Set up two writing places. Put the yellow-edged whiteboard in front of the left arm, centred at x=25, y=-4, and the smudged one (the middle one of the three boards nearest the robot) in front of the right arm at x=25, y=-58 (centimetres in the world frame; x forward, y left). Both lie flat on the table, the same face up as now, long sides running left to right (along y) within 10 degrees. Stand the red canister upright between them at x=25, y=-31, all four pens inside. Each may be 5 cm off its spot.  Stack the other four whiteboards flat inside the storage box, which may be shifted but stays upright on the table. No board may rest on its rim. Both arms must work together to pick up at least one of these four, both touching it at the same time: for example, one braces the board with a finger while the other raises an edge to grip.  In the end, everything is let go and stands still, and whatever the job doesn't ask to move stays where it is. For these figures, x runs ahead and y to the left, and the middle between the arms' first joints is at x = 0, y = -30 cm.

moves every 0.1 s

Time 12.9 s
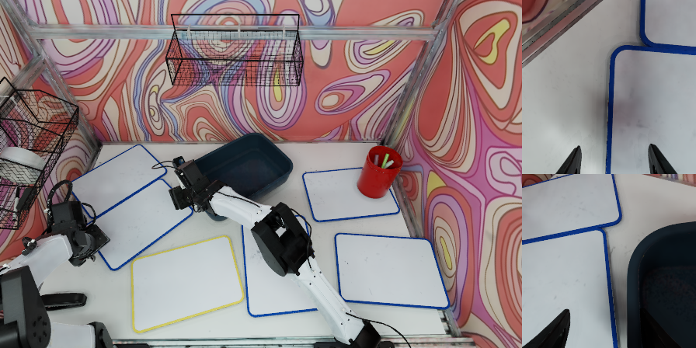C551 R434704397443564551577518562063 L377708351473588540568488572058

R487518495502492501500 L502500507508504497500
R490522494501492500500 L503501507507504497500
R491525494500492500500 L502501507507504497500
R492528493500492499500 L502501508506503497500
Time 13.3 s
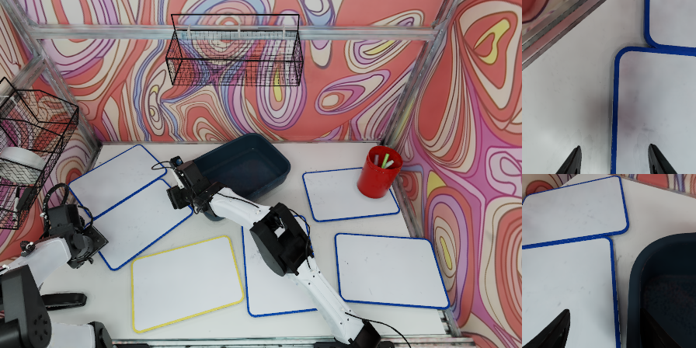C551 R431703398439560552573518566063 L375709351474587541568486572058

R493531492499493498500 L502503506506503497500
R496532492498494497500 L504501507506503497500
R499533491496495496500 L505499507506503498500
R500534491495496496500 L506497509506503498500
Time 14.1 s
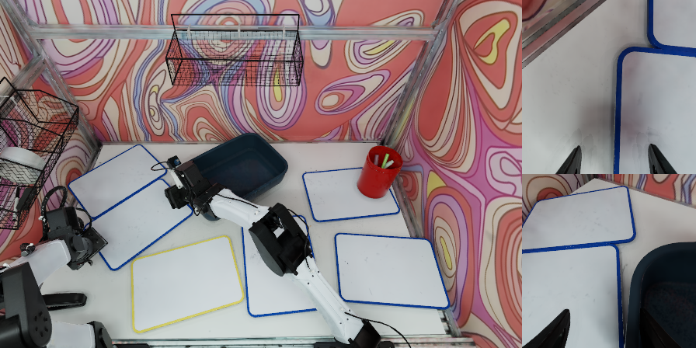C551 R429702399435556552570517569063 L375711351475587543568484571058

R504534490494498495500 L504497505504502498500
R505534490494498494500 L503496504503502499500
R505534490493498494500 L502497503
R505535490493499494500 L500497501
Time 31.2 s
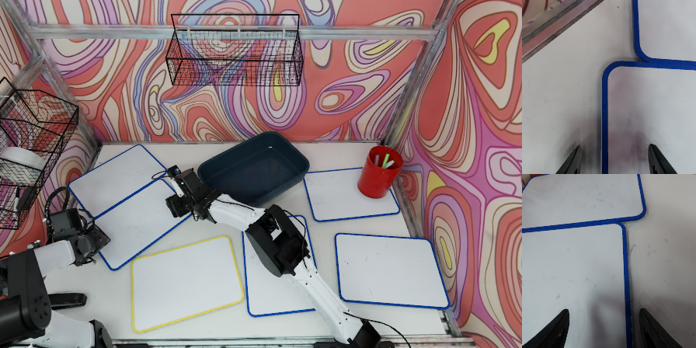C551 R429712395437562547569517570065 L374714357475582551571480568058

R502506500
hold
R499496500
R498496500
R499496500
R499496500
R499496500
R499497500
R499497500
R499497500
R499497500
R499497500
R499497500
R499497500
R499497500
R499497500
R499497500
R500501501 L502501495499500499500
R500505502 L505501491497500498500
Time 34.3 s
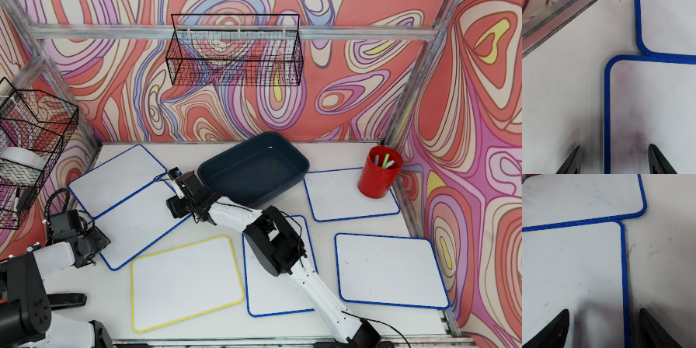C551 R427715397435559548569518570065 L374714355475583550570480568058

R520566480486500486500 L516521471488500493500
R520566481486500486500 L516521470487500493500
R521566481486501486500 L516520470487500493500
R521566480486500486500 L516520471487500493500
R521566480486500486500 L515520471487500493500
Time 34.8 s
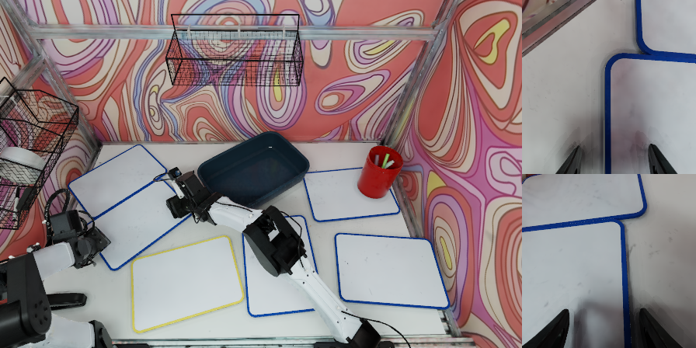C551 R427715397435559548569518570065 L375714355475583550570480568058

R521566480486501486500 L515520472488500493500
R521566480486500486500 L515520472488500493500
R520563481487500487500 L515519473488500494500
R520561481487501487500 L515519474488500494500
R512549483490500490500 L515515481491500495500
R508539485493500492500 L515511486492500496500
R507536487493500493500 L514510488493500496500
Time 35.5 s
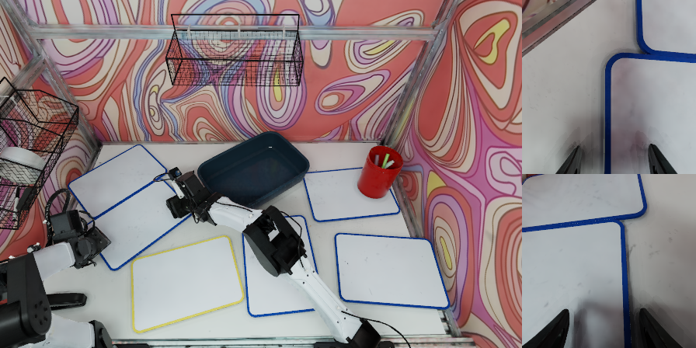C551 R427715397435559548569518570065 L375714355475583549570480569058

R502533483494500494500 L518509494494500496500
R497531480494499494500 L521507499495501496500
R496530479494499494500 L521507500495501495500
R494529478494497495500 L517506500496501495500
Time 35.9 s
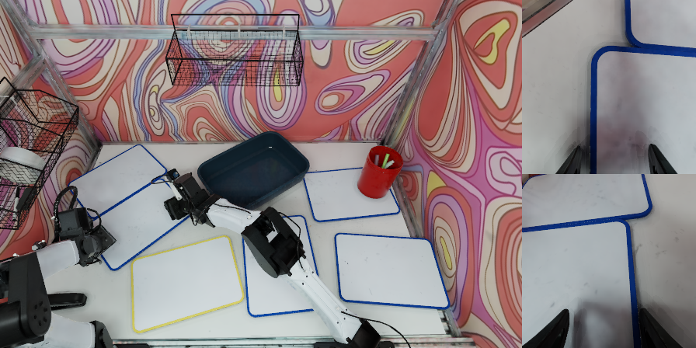C551 R426715396435559548569518570065 L378714356475584549571481568058

R495529479493497495500 L514506499497501495500
R496529481493497496500 L514505499497502495500
R494529480493496496500 L515505500498503495500
R493528479493495496500 L516504501498503494500
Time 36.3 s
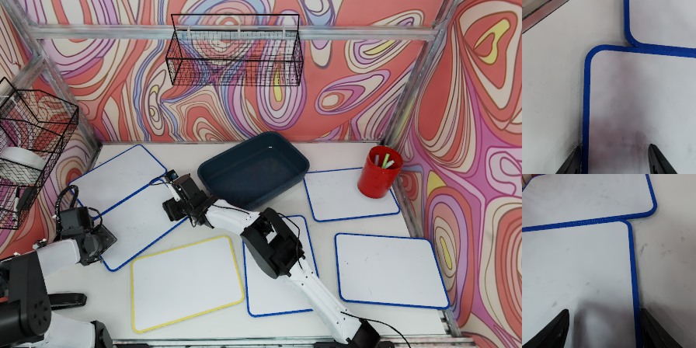C551 R425715394435559548568518571065 L379714356475584548570481569058

R491528477493495497500 L517503502499504494500
R489528475493494497500 L518503503499504494500
R489528475493494497500 L518503503499504494500
R489528475493494497500 L518503503499504494500
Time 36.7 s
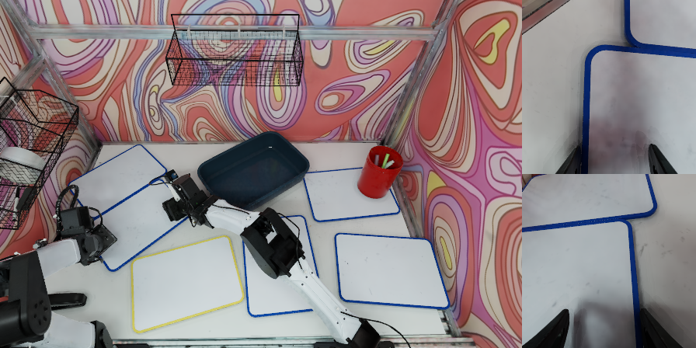C551 R425715394435559548568518571065 L379714357475584548569481569058

R489528476493494497500 L517502502500505493500
R489528476493494497500 L518502502500505493500
R500500500500500500500 L500500500500500500500
R500500500
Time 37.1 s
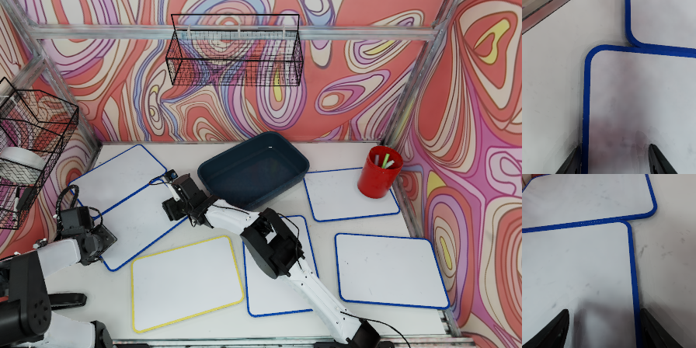C551 R424715395435558548569518570065 L379714357475584548569481569058

R499501498
R499502498 L502500501
R499502498 L503500501
R499502498 L502500501
R499502498
R499502498
R499502498
R499502498
R499502498
R499502498
R499501498
R499501498
R499501498
R499501498
R499501498
R499501498
R499501498
R499501498
R500501499
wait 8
R495502494498499499500 L503500503500501499500
R491502490497497498500 L506501506501502497500
R483501482496495499500 L511499511502504495500
R476500473495491501500 L515498515504506494500
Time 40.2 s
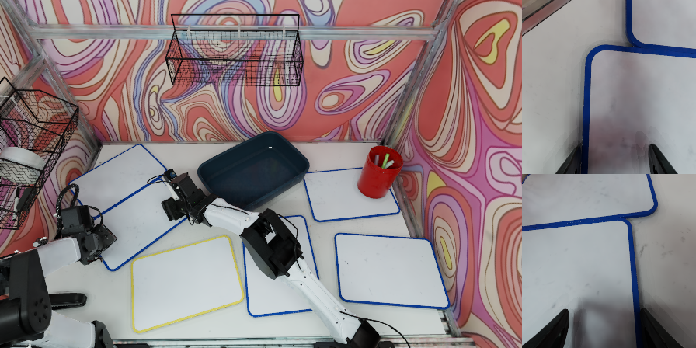C551 R424715395437561548569518570066 L378714357475584547569482570058

R472499467495489503500 L518495517507507491500
R467498460495487505500 L521492518511509488500
R468498461495487505500 L521489515515509483500
R468498461495487505500 L520486512520510478500
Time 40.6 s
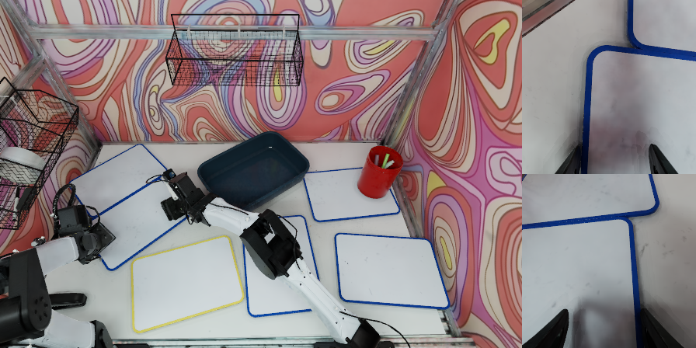C551 R424715395437562547570517570066 L377714357478584550568477570059

R468498462495487505500 L520484508523510475491
R469498463495487505500 L521483506524511475491
R470498464496487506500 L523482505524512475490
R470498464496487506500 L524480505524513475494
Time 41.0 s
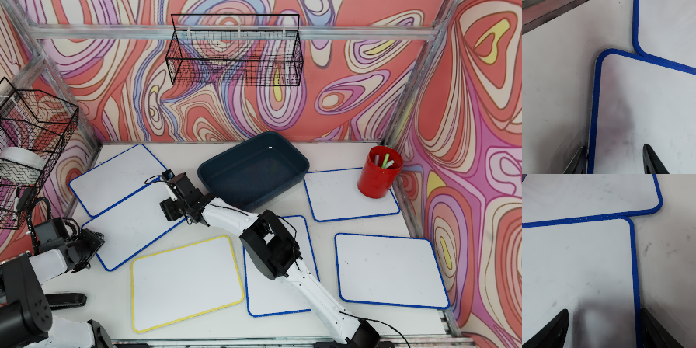C551 R423715394437562547569518570066 L375712355491577563560454565047

R470498465496487506500 L525480503524513475491
R471498465496488506500 L525479502525513475493
R473499468496488505500 L525478503526513475491
R476499470496489505500 L525476505527512475494
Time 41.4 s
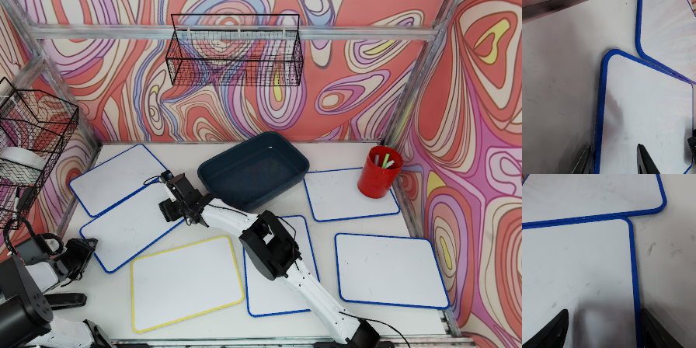C551 R423715393437562546569518570066 L373712352504567574548434558036

R482500478497492504500 L524472507527512475495
R488501486498494503500 L524467507528511476500
R492502491499496502500 L523464508528511477500
R497503496499498501500 L522460509529511479500
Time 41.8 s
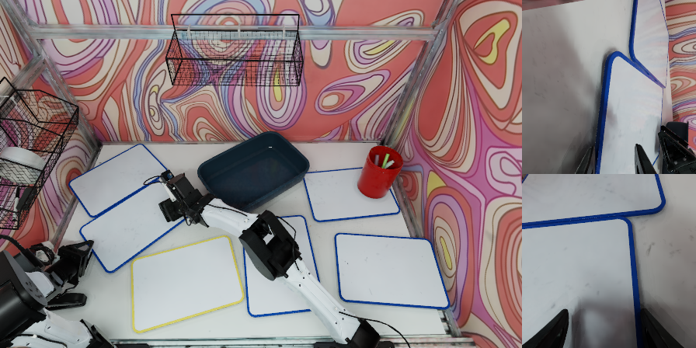C551 R423715394437562547570517570066 L373711351512553584531417547033

R496502495 L522463510524512485500
R497503496499498501500 L521462510522512489500
R498503498499499501500 L520462509520511491500
R497503496 L520469506516510493500
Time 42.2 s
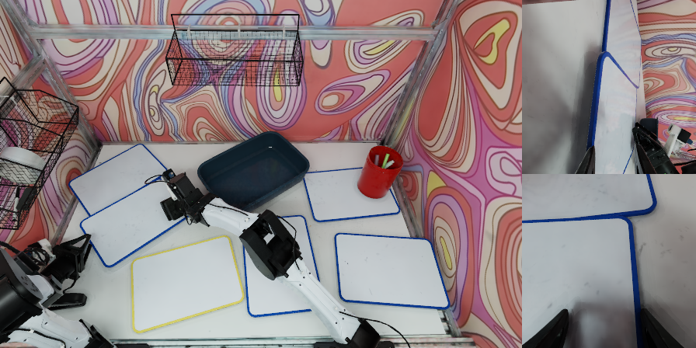C551 R424715394438562548570517569066 L375704354520537591522408533033

R497503496 L519472505514509494500
R502504502 L509477504510504497500
R509504510500502500500 L503479504509501499500
R512504514501504499500 L501483503507500500500
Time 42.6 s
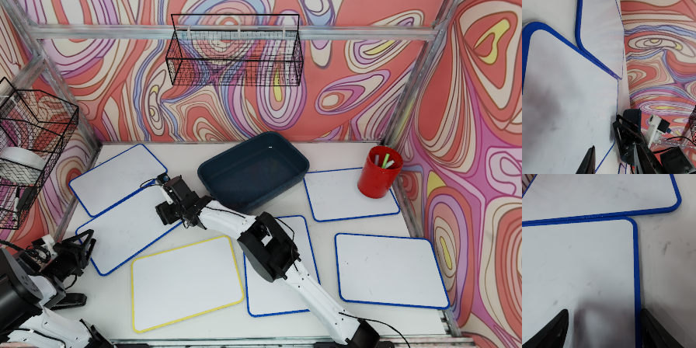C551 R420715390435562544567518572066 L378700355526529592517405525033

R513504515501504499500 L500486503506500502490
R513504515501504499500 L499489502505500502490
R513504515501504499500 L498492501504499504484
R513504515501504499500 L497495500504499504489
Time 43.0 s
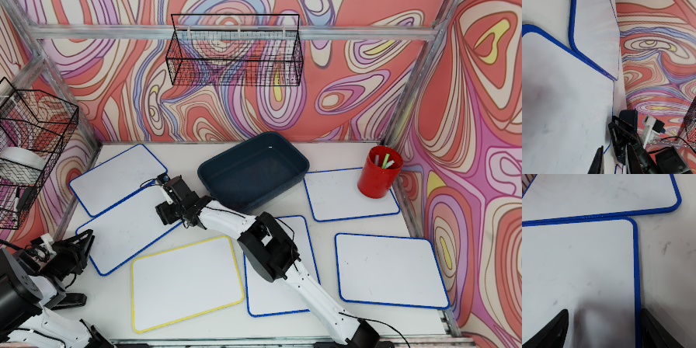C551 R420715390435562544567518572066 L378698355526527593516404523018

R513504515501504499500 L496497500503499505483
R511504513501504499500 L495498500503499505488
R510504512501504499500 L496496500503499505500
R509504510501503499500 L497495500503499505500
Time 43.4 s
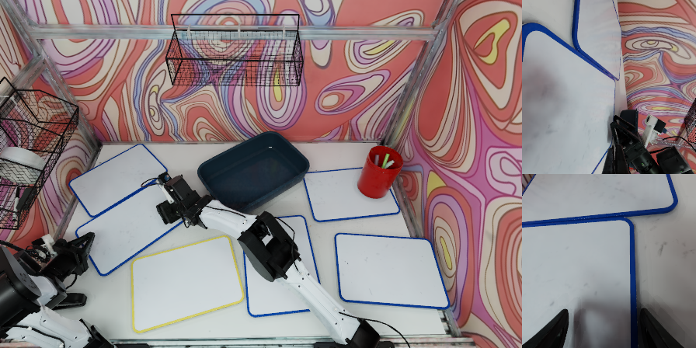C551 R421715392436562545568518571066 L378699355526527593515404523000

R507504507 L497494500503499506500
R505504504 L497494500503499506500
R503504501 L497494500503499506500
R502504500 L497494500503499505500
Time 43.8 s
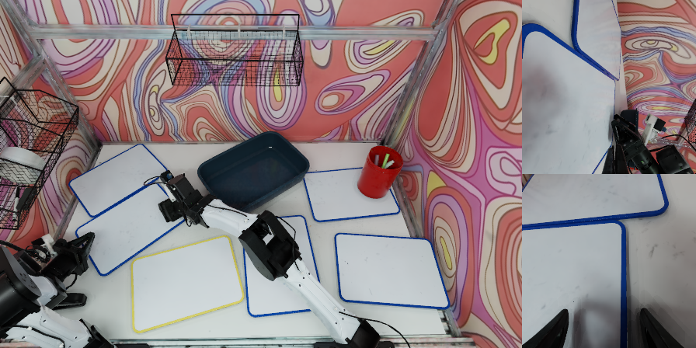C551 R422715393436561547569518571066 L378699355526527593516404523000

R502504499 L497494500503499505500
R502504499 L497494500503499504500
R502504499 L497495501502499503500
R502504499 L497496501
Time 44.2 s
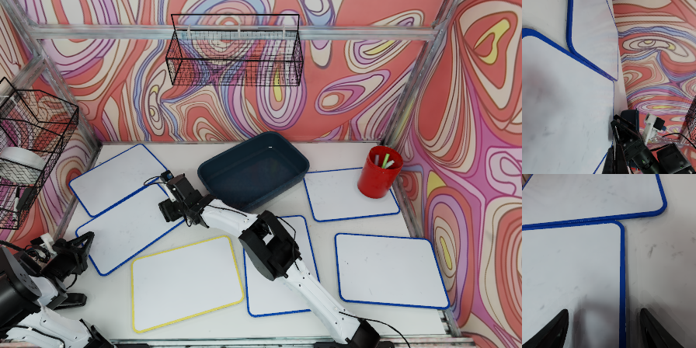C551 R422715393436561547569518570066 L378698355525525593519404521000

R502504499 L497498500
R501503499 L498499500
R501503499
R501503499
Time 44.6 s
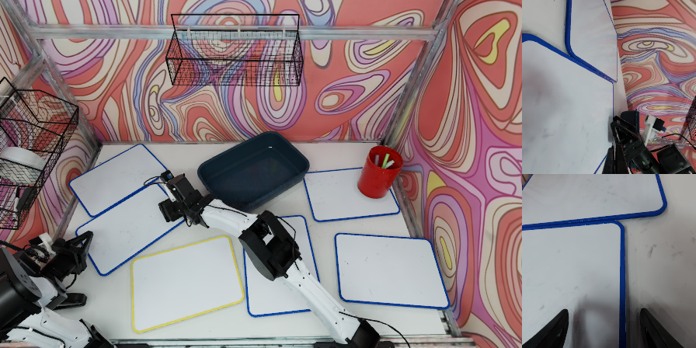C551 R422715393436561547569518570066 L377698355524525594520404520000

R501503499
R501503499
R501503499
R501503499
R501503499
R501503499
R501503499
R501503499
R501502499
R501502499
R501502499
R503500497499501500500 L510500504497499502500
R506497495499502500500 L520499509494498503500
R512495494499503499500 L530500516488496507514
R517492493498504499500 L533506520482494508506
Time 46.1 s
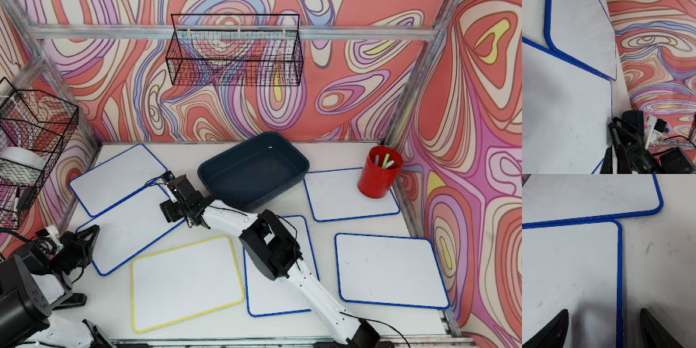C551 R423715393437561548569517570066 L382695358523528593526406522003

R518492498497503499500 L521515517476492510511
R517492504498502501500 L506521514472490511506
R512493505 L496523506470491513520
R511494505498501501500 L494525497469494514514
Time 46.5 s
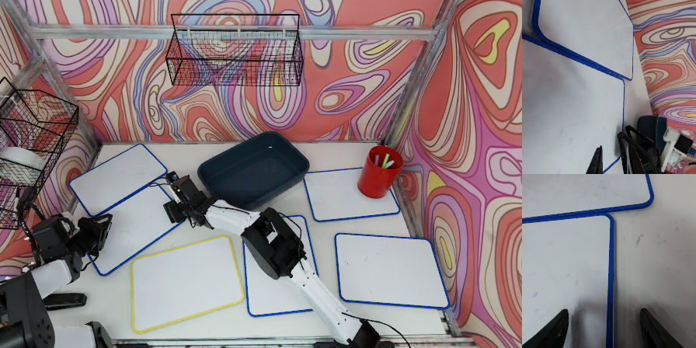C551 R427715393439562549571516568066 L389695366514551585536418543024

R509499503 L495524487469498515521
R509503500497501500500 L495523481469501516514
R509508499496501499500 L495520474470504516519
R510512498495501498500 L494518470470506515512
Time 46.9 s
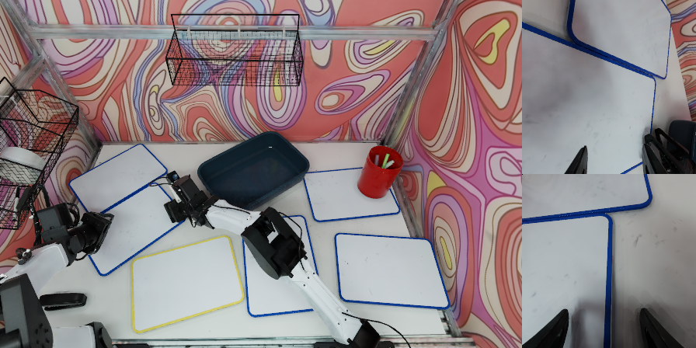C551 R427715393438562549571517568066 L387698363505572569547437562050

R511515498495501498500 L492517464471509515513
R511518497494501497500 L490516461471511514507
R511518497494501497500 L488520459473512513500
R511518497494501497500 L486521462476511510500
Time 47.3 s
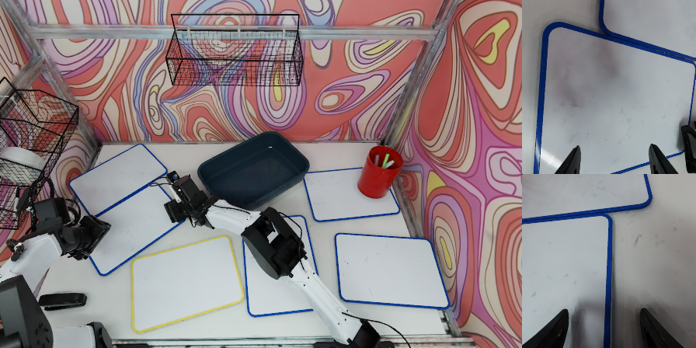C551 R427715393438562549571517568066 L384700355500586551561460568059

R511518497494501497500 L486522466479510508500
R511518497494501497500 L490518474483508506500
R511518497494501497500 L492515481487507504500
R511518497494501497500 L492513486490506503500
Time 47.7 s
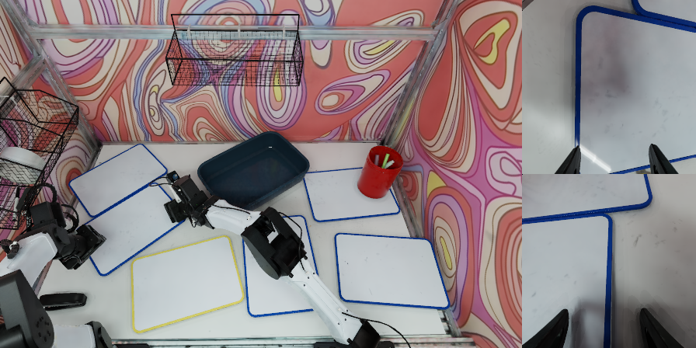C551 R427715393438562549571517568066 L380705347497592539567473569059

R511518497494501497500 L492512489491505502500
R511518497494501497500 L494511491492504502500
R511518497494501497500 L494510493494504502500
R511518497494501497500 L493509493494503502500
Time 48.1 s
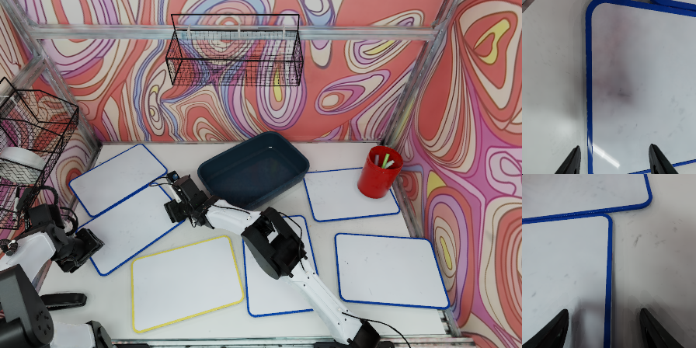C551 R427715393438562549571517568066 L379707345497594535571477567059

R511518497494501497500 L492510492494503501500
R511518497494501497500 L492510493495501501500
R511518497494501497500 L493507495496501501500
R511518497494501497500 L494505497497500500500
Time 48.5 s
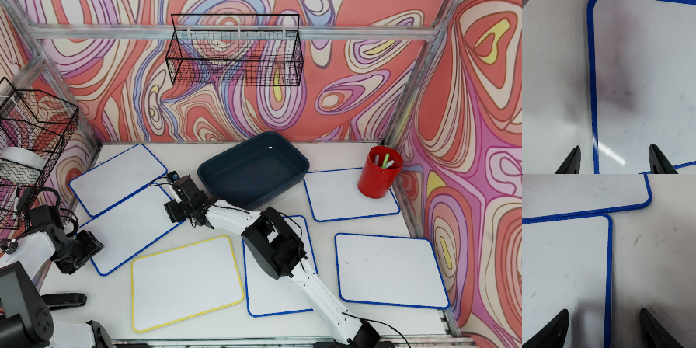C551 R427715393438562549571517568066 L378708344497594533573479565059

R511518497494501497500 L494505497497499500500
R511518497494501497500 L494505497497498500500
R511518497494501497500 L494504498
R511518497494501497500 L495503499
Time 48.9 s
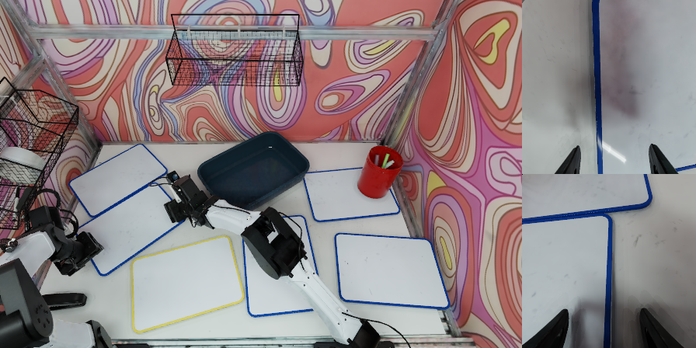C551 R427715393438562549571517568066 L378709343497595530572481566059

R511518497494501497500 L496500500
R511518497494501497500 L497498502
R511518497494501497500 L498497502
R511518497494501497500 L498497502
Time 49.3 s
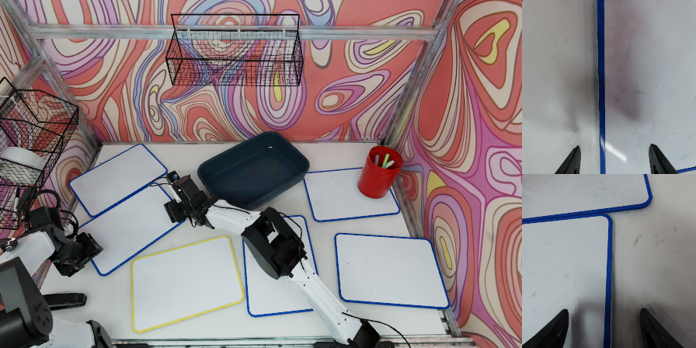C551 R427715393438562549571517568066 L378710343497596529572482567059

R511518497494501497500 L498497503
R511518497494501497500 L498497503
R511518497494501497500 L498497504
R511518497494501497500 L498497504
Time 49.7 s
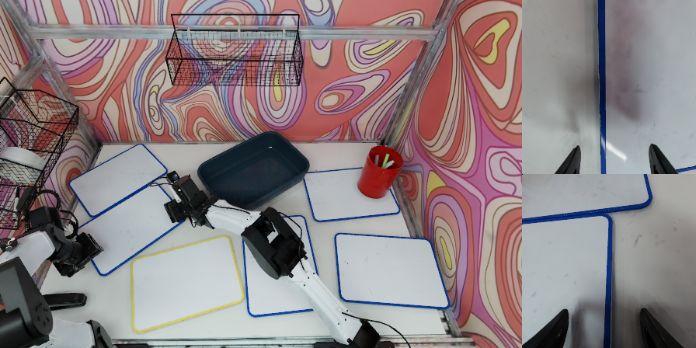C551 R427715393438562549571517568066 L378710342497596529572482567059

R511518497494501497500 L497497504
R511518497494501497500 L497502504
R511518497494501497500 L497507504
R511518497494501497500 L498515502501500500500
R511518497494501497500 L501522498500500499500
R511518497494501497500 L504525494498500498500
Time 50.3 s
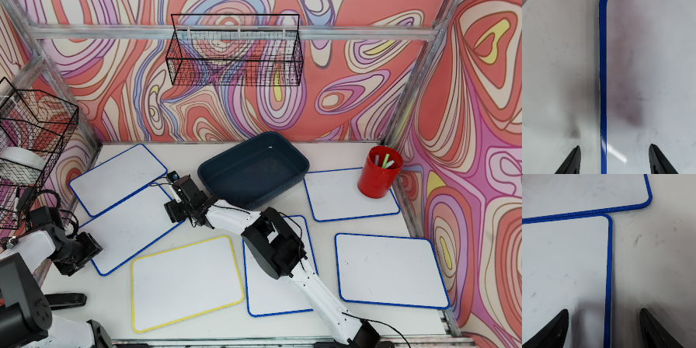C551 R427715393438562549571517568066 L376712344496595530572482567059

R511518497494501497500 L507529490497501497500
R511518497494501497500 L512524494498502497500
R511518497494501497500 L518517499499503497500
R511518497494501497500 L528516508499504497500
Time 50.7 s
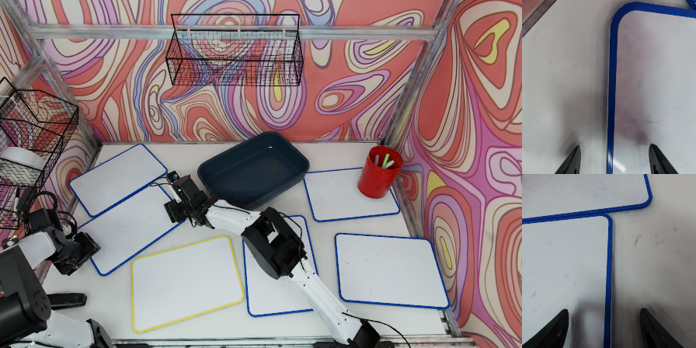C551 R427715393438562549571517568066 L373714347493594533571481568059

R511518497494501497500 L536516512498504496500
R511518497494501497500 L535518508497504495500
R511518497494501497500 L534519505496502494500
R511518497494501497500 L533518501495501494500
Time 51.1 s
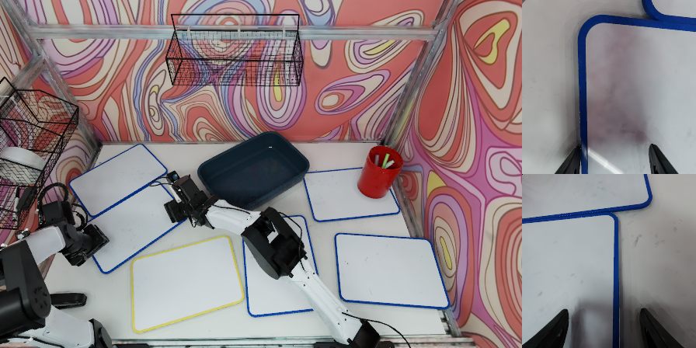C551 R427715393438562549571517568066 L377714354492593537572480567059

R511518497494501497500 L535519501494502494500
R511518497494501497500 L534517498494503494500
R511518497494501497500 L530517494494503493500
R511518497494501497500 L529518492494503493500
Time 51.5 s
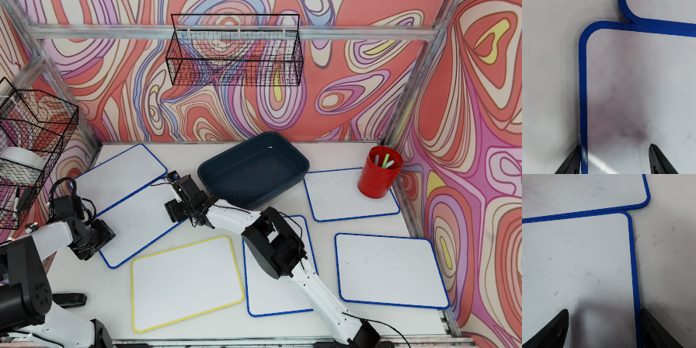C551 R428715393439562549571516568066 L380714358491592537571480567059

R510518496494501497500 L530517494495504492500
R509518495494500497500 L532517495496505492500
R508518494494500498500 L533516496496506491500
R507518493494500498500 L532515495497506491500
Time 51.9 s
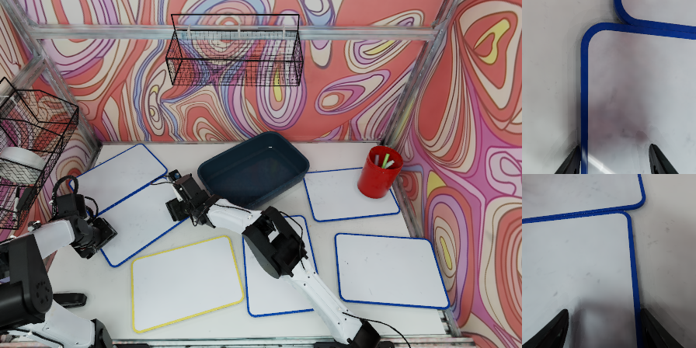C551 R429715395440562550572516567066 L381714359491592538570479568059

R507518492494500498500 L532515494497507491500
R506518491494499498500 L532515493497507491500
R506517491494499498500 L531515493497507491500
R506518491494499498500 L531515493496507491500
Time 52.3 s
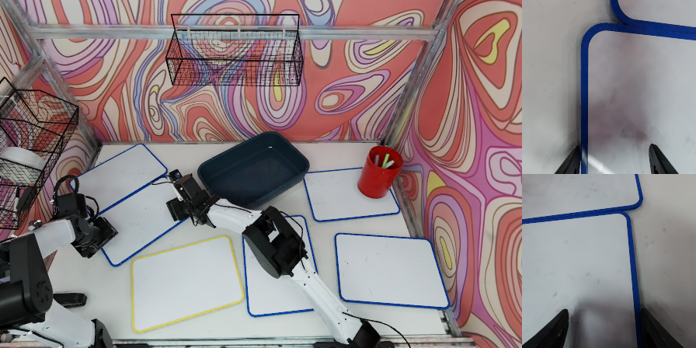C551 R429715395440562551573516567066 L381714359491592538570479568059

R506518490494499498500 L531515492496507491500
R505518490494499498500 L531515492496507491500
R505517490493499498500 L500500500500500500500
R505517490493499497500
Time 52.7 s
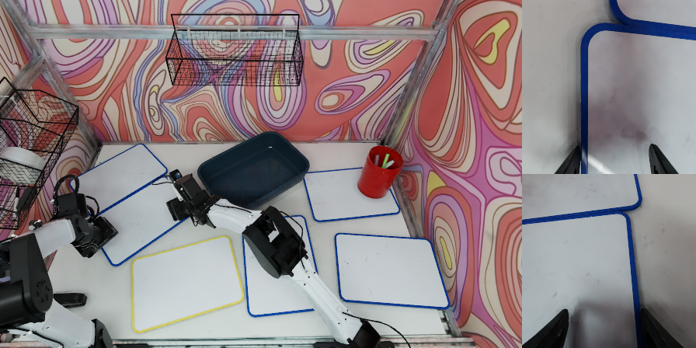C551 R429715395440561551573515567066 L381714360491592538570479568059

R505517490493499497500
R505517490493499498500 L503500500
R505517489493499497500 L504501499
R505517490493499497500 L504501499
R505517490493499497500 L503501499
R505517490493498498500 L502501499
R505517490493499498500 L502501499
R505517490493499497500 L502501499
R505517490493499497500
R505517490493499498500
R505517490493499498500
R505517490493499497500 L501501499
R505517490493499497500
R505517490493499498500
R505517490493499498500
R505517490493499497500
R505517490493499497500
R505517490493499498500
R505518490493499498500
R505517490493499497500
R505517490493499497500
R505517490493499498500
R505517490493499498500
R505517489493498497500
R505517490493499497500
R505517490493499498500
R505517490493499498500
R499513488494497499500 L504502500499502499500
R494508487495496501500 L508504501499504499500
R488505483495494503500 L511504504500505498500
R483503479495493504500 L514504506501506497500
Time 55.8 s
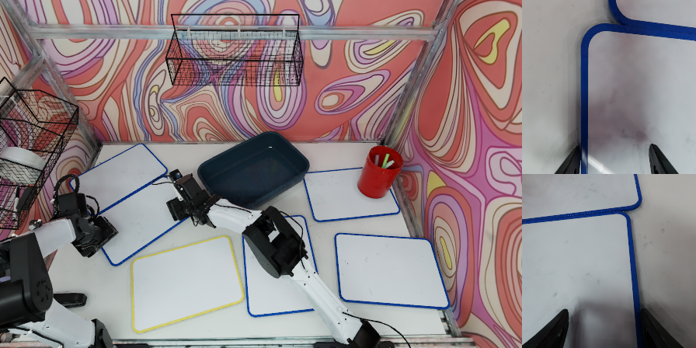C551 R429715395440561551573515567066 L381714360491592538571479567059

R480501477495492505500 L516504508501506496500
R479500476495491505500 L516504508501506495500
R477500473494490506500 L517503509502506494500
R475500471494489506500 L518502510502507494500
R473500469494488506500 L519502512503507493500
R471499467493488507500 L521501513503507493500
R470499465493487507500 L522500514504508492500
R468498463493486507500 L523500515504508492500
R468498463493486507500 L522500514504508492500
R468498463493486507500 L522500514504508492500
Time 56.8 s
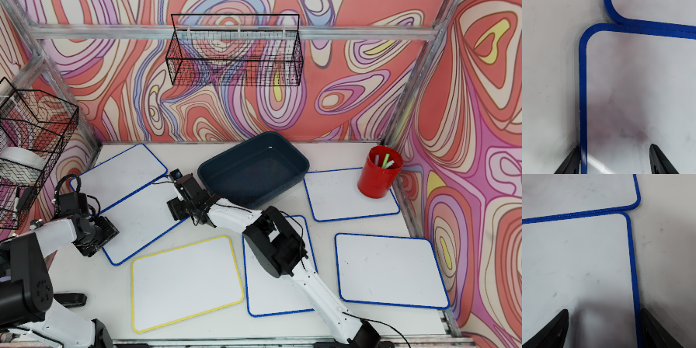C551 R430715395440562551573515566066 L382714360491592538572480567060

R468498464493486508500 L522500514504508492500
R468498464493486508500 L522500514504507492500
R468498463493486508500 L522500514504507492500
R468498463493486508500 L522500514504507492500
R468498463493486508500 L522500514504508492500
R468498463493486508500 L522500514504508492500
R468498463493486508500 L521498513507508489500
R468498464493486508500 L521496511509508486500
R468498463493486508500 L519493509514507482494
R468498464493486508500 L518490506519507479494
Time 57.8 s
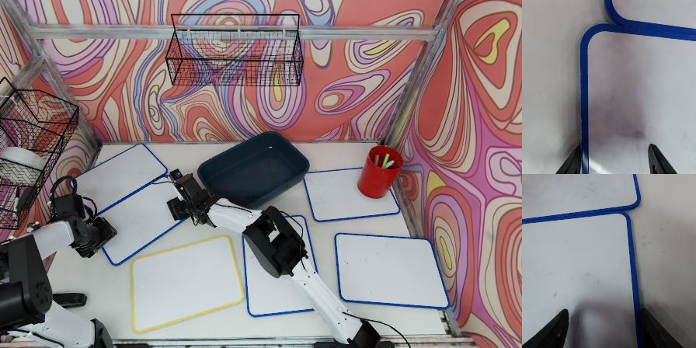C551 R430715395440562551573515566066 L381713360495590543571473565056

R468498463493486508500 L518487505523506478491
R468498463493486508500 L518485504524506478494
R468498463493486508500 L518483504525506479492
R468498463493486508500 L517481504525506479495
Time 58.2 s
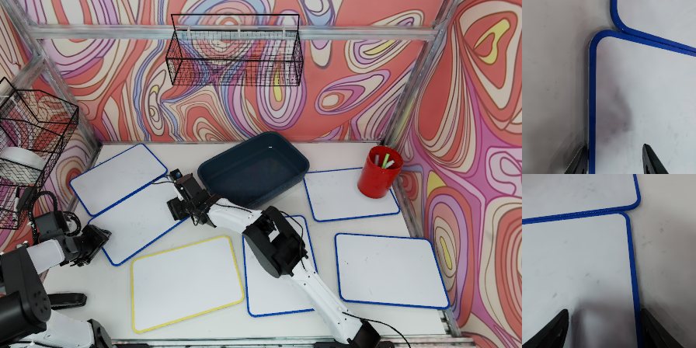C551 R430715395440562551573515566066 L380712358504581558564453561047

R468499463493486508500 L516480504525506479492
R468498464493486508500 L515479505524506478494
R470499466494487507500 L514478505524506477491
R472499468494488507500 L512476505524506477494
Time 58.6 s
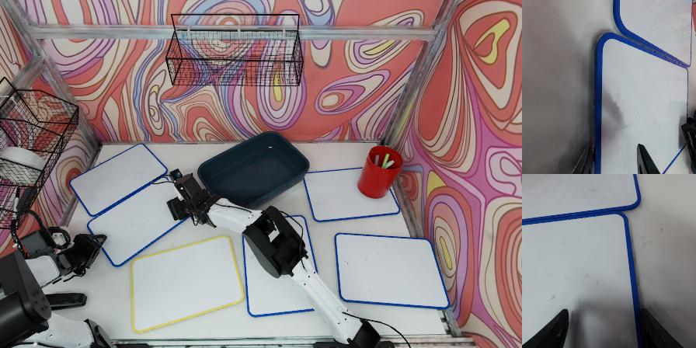C551 R429715395440562551573516567066 L380711355515567573551432552036

R478500475495490506500 L511473506525506477495
R484502482495493504500 L510472506525505477500
R489503487496495503500 L509470507524504479500
R494504492497497503500 L505470506523502481500
